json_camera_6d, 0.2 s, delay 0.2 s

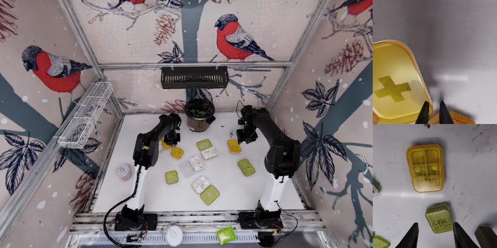R 337 109 903, 2 66 75, 100 -6 3, 42. L -86 144 1023, 5 67 74, 100 -7 0, 11. Camera 887, -1 -65 -76
{"right": {"position": [0.337, 0.109, 0.903], "rotation": [-0.066, -0.747, 0.661, 0.998, -0.061, 0.031], "gripper": 0.042}, "left": {"position": [-0.086, 0.144, 1.023], "rotation": [-0.052, -0.738, 0.672, 0.998, -0.069, 0.001], "gripper": 0.011}}

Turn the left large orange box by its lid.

{"right": {"position": [0.337, 0.110, 0.904], "rotation": [-0.066, -0.747, 0.661, 0.998, -0.061, 0.030], "gripper": 0.042}, "left": {"position": [-0.088, 0.141, 1.023], "rotation": [-0.062, -0.754, 0.654, 0.998, -0.068, 0.017], "gripper": 0.012}}
